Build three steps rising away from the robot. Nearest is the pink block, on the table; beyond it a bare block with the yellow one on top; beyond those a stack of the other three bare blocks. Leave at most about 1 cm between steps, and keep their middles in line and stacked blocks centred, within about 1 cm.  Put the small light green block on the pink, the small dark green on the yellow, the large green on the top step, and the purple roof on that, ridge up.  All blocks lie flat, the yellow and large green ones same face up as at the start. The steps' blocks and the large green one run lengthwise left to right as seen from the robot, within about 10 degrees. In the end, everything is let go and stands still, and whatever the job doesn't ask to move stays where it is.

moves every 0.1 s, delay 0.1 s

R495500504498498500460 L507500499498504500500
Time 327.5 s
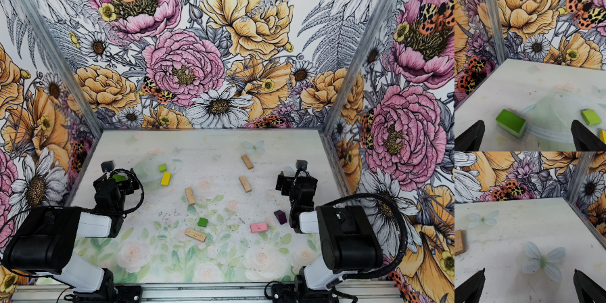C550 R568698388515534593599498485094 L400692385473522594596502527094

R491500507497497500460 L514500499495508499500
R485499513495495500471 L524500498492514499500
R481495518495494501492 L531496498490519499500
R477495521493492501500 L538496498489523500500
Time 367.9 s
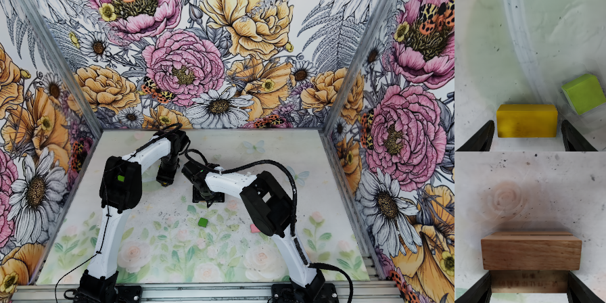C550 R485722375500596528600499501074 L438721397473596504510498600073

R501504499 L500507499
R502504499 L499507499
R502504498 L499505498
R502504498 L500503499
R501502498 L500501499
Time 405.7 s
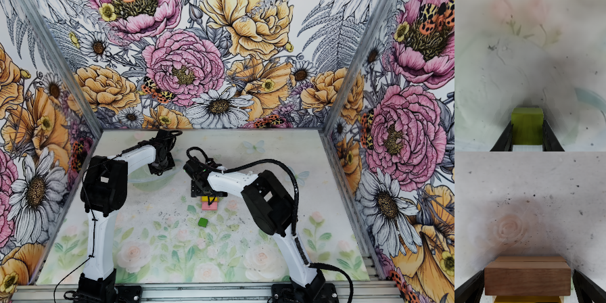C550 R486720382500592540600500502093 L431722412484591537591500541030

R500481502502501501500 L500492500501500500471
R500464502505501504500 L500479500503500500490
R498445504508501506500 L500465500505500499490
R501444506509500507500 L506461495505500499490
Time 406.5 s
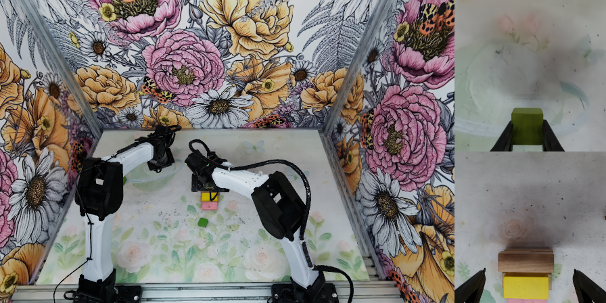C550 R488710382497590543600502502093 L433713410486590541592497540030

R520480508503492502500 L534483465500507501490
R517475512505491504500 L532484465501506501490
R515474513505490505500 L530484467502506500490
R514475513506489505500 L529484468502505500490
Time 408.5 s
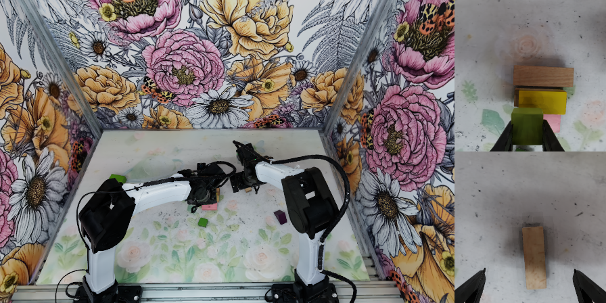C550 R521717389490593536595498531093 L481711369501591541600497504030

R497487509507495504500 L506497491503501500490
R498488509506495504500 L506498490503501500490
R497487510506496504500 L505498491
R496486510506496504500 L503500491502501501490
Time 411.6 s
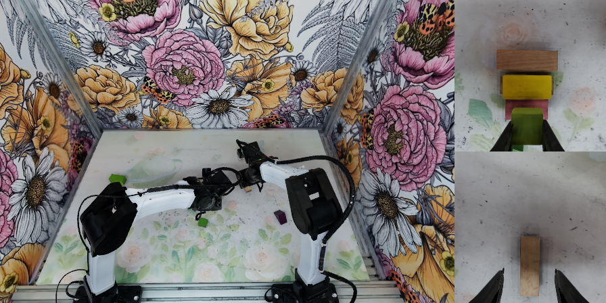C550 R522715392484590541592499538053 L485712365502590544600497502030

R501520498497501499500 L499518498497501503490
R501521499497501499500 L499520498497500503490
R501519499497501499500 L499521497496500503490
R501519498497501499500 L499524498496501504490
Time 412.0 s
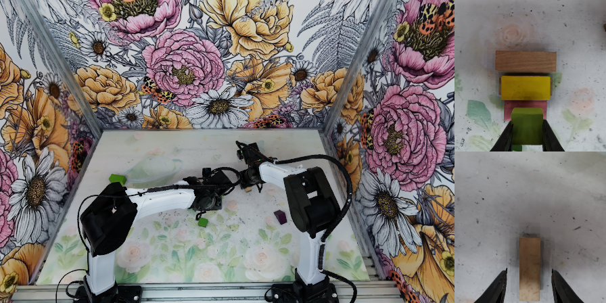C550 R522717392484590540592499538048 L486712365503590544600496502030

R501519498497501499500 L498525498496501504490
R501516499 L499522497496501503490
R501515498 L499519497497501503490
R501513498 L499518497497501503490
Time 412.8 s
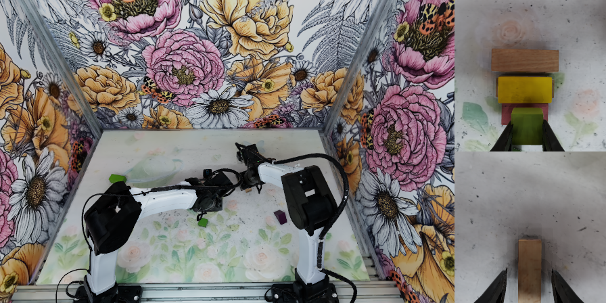C550 R522720392485591539592499538048 L486715365502590543600498502030

R501507497 L499510497
R501503498 L500503498
R501502498 L500500499
R501503497
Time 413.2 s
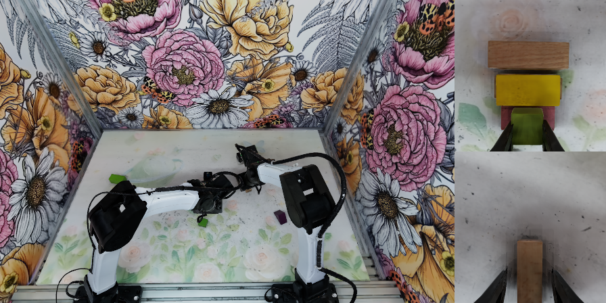C550 R522722392485591538593499538048 L485718365500591541600500502030

R501502497
R501502498
hold
hold
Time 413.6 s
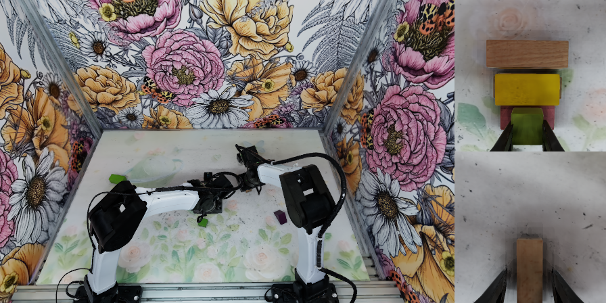C550 R522722392485592537593500537048 L485718364500591541600500501030

R501500500500500499460 L500499500500499500540
R501500500500500499460 L500499500500499500540
R501500500500500500471 L500499500500499500540
R500500500500499500477 L500499500500500500517
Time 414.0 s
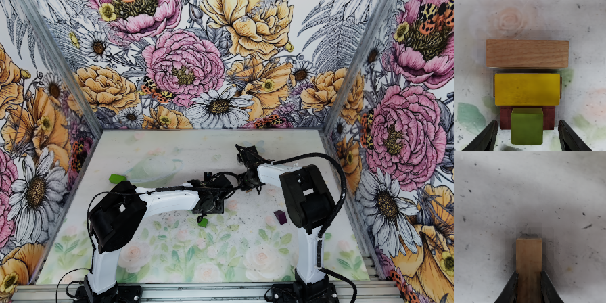C550 R522722392485592537593500537024 L485718364500591541600500501068

R500496499500499500477 L500492501501500499512
R500493499501499500477 L500484501502500498505
R500480499503500501490 L500475500503500497500
R500466500505500502490 L501465500505500495500
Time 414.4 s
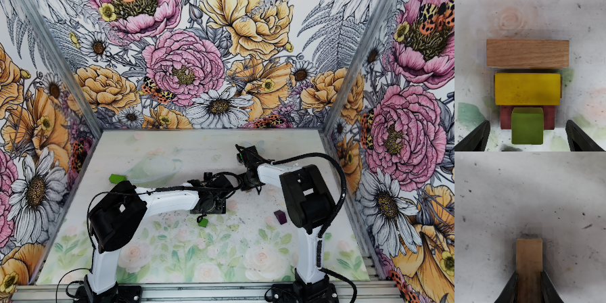C550 R522722392485592537593499537024 L485718364500591541600500501082

R496463499505498502490 L494462504505500495500
R492462499505497502490 L486465507504500496500
R489470499504493501490 L473473509
R487476498502490500490 L462480511501502501500
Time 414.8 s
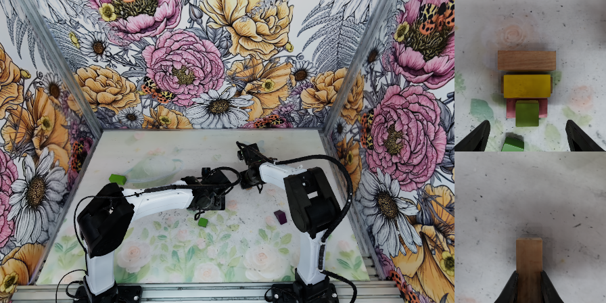C550 R522717391485591539593499538024 L484710365504590544600496500082

R482475499503486501490 L456483513
R479473501504483501490 L457483513501504500500
R476474500504481502490 L460483513502505500500
R475474499503480502490 L461484515502506499500
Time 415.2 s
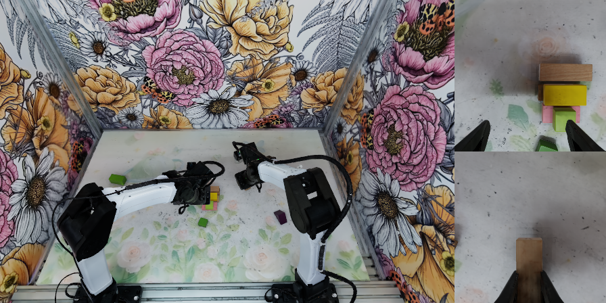C550 R519716390482591537589498546024 L470707368501591542600498501082

R475476498503479502490 L463486516503506499500
R475477497502479502490 L463487517503507498500
R475481496502479501490 L463488516504507499500
R475483495501479501490 L464488517504507498500
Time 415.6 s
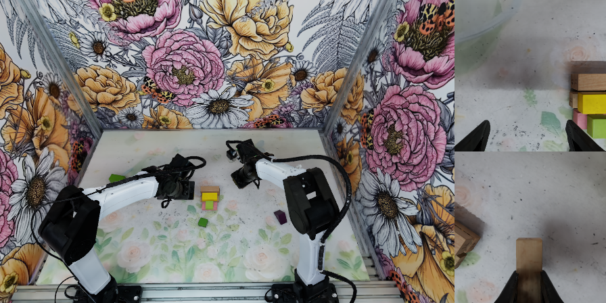C550 R514712390476591535580498560024 L455706372501591541600499499082

R475487494501479501490 L464488518504507498500
R476490494500479501490 L464488518504507499500
R476492493500479501490 L463489518505507499500
R476492493500479501490 L464490518505508499500
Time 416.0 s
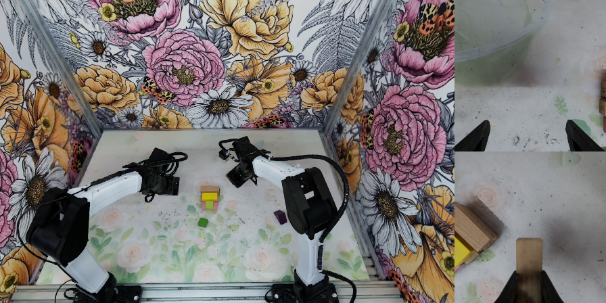C550 R509710389471591531569497572024 L441706377502591541600500497082

R475491493500479501490 L463490518505508499500
R475491493500478501490 L463490519505508499500
R475492492500478501490 L464491519506508499500
R476493491499479501490 L464492519506508499500
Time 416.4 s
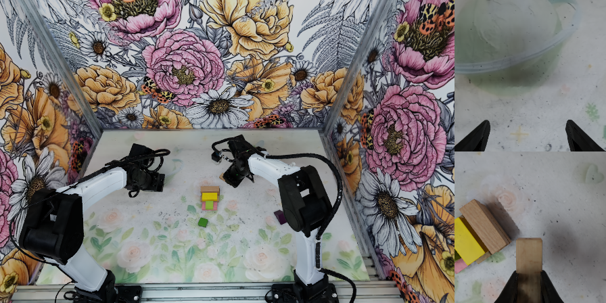C550 R503709388467591526556496583024 L427706381502591540600500494082

R476494490499479501490 L464494520505508500500
R476493491499479501490 L463496521505508500500
R477494490499479501490 L464498523504508500500
R477494490499479502490 L463496526505507500500
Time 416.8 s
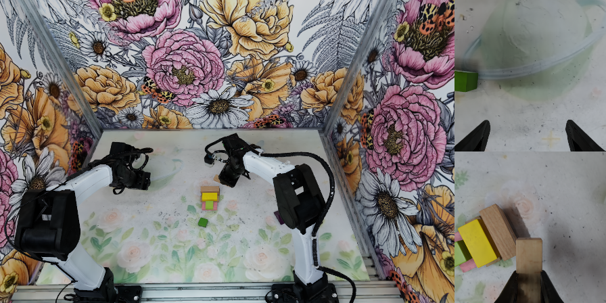C550 R498709387464591520541496591024 L414707383503592540600500491082

R477495489499478502490 L463495528506507500500
R477496489499478502490 L463495527507507500500
R482495490499483502490 L476494522506507500500
R483496489498484502490 L479495521506507500500
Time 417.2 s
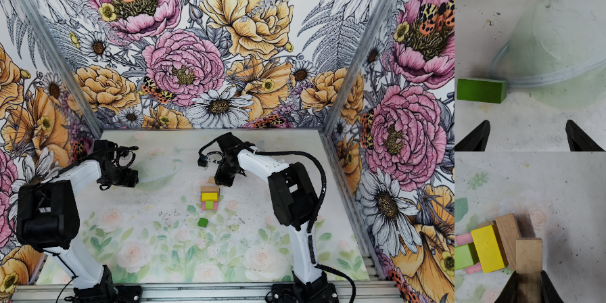C550 R493709386462591514525496597024 L401709387504592540599501489082

R485496490498486502490 L481495521506507500500
R484496491499486502490 L478496521506505500500
R487496491498489502490 L481495518506503500500
R488496491498489502490 L486495517506504500500
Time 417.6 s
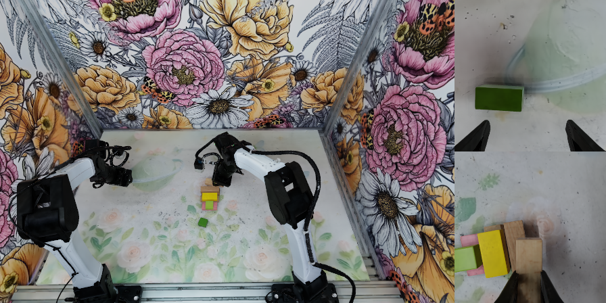C550 R490710385461591510515495599024 L394711390505592540599501485082

R489496492498490502490 L489495518506504500500
R489496493499490502490 L488495519506503499500
R489497492498491502490 L487495518506502499500
R489496492498492502490 L489495517506502499500
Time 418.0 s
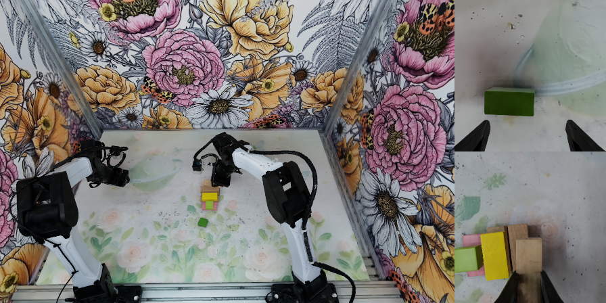C550 R489711384461592508509495600024 L391713391506592540599501483082

R489496492498492502490 L490494516506503500500
R490496492498493503490 L490494516506503500500
R490496492498493503490 L490494516506502500500
R491495493498494503490 L491493516506502500500
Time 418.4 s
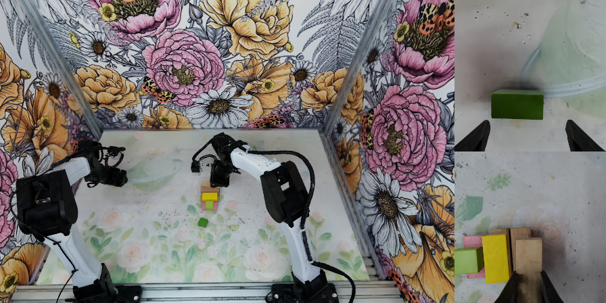C550 R488711384461592506505495600024 L388714392506592540598501482082

R492495493498494502490 L494492515506501500500
R492494493498495502490 L496491514506501499500
R492494493498495503490 L497491514506501499500
R493495494498496502490 L497491514506501499500
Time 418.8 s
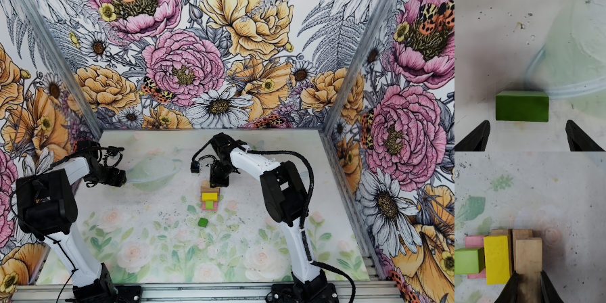C550 R487711384460592505502496600024 L387714392506592540598501482082

R497497496498498502490 L497491513506501499500
R499499498 L497492511505501500500
L498495507503501500500
L499498504
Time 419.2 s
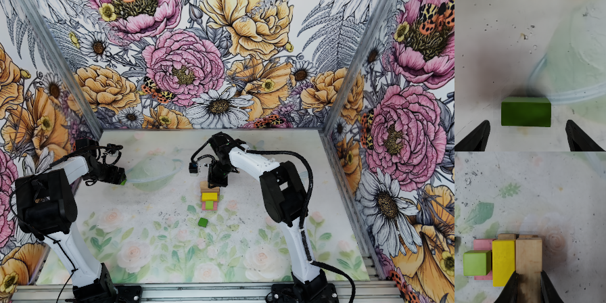C550 R485710382458591502500497600024 L387712395507590544598502481082

hold
hold
hold
hold
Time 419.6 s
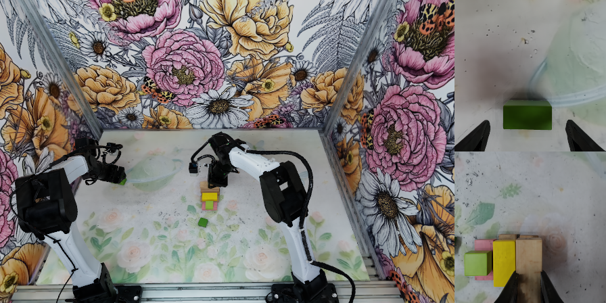C550 R485710382458591502499497600024 L386712396507589544598502481082

hold
R502505500
R503508500499500499490
R503510500
R502512500499500498490
R501513500
R501512500
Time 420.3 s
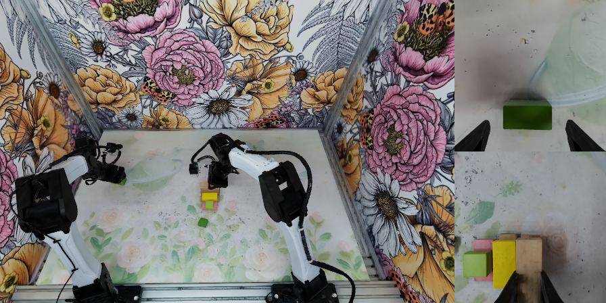C550 R486712382459591501499499600024 L386712396507589544598502481082

R502511501499500499490
R502511501
R501509501
R500506501
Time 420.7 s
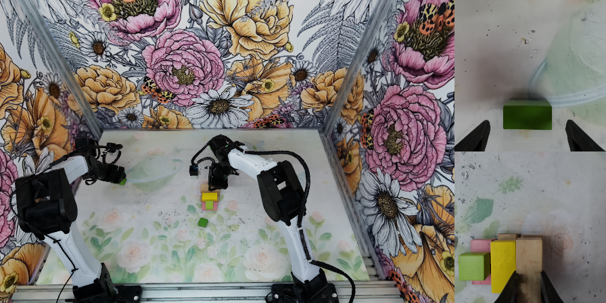C550 R486714382460591500499500600024 L386712396507589544598502481082

R500504502
R500504502
R500504501
R501503502
R501503501
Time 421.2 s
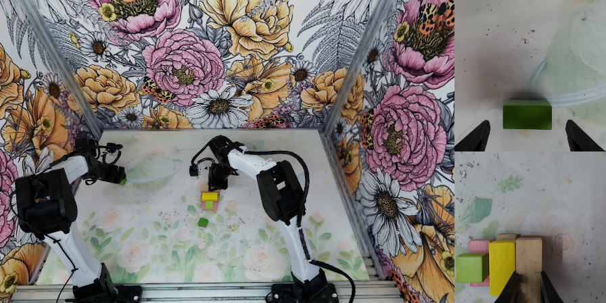C550 R486715382460591500499500600024 L386712396507589544598502481082

R501503500
R501503500
hold
hold
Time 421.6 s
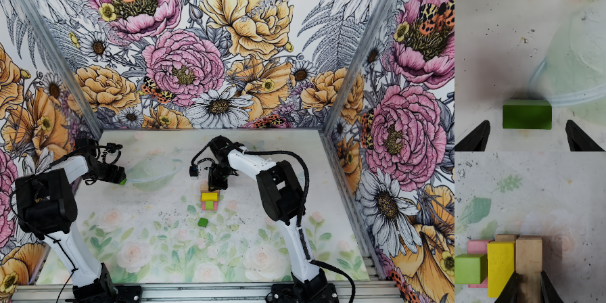C550 R486715382459591500499500600024 L386712396507589544598502481082

hold
R501500500500500499530
R501500500500500499530
R501500500500500499526
hold
R501491501501501500500
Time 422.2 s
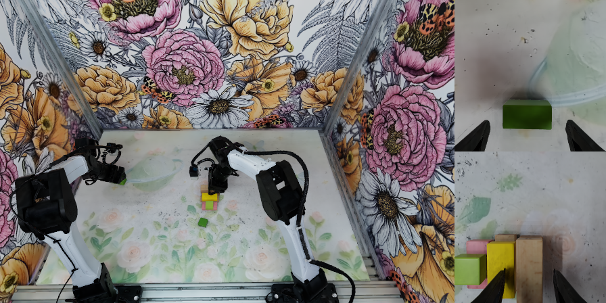C550 R486716382460591500499500600052 L386712396507589544598502481082

R501484501502501501500
R500474501504501502500
R500464501505501503500
R499462493505502503500
R497461486505503503500
R495467475504506503500
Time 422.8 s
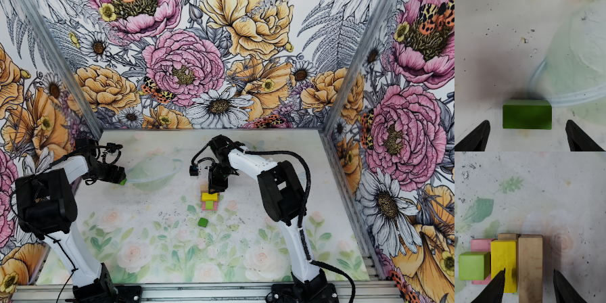C550 R486713381459591501499499600052 L386712396507589544598502481082

R491475467503510502500
R487483462502512502500
R486484464503514503500
R486486469504516504500
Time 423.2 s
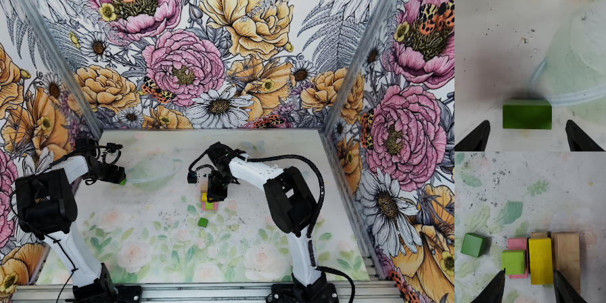C550 R485710368460592501505501600052 L386712396507589544598502481082

R487488472505517505500
R488486486505514505500
R488489489505513505500
R488490492506513505500
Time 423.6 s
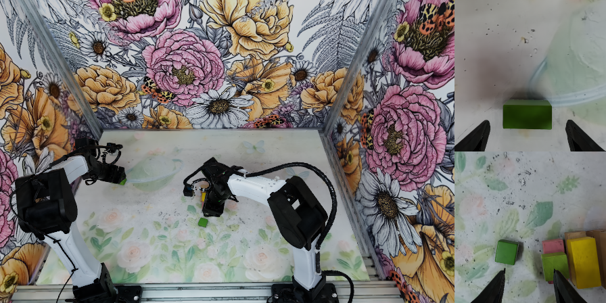C550 R483712357461592504515502599052 L386712396507589544598502481082

R491492488505512505500
R490489491505509505500
R489488497506509506500
R490489501506508506500
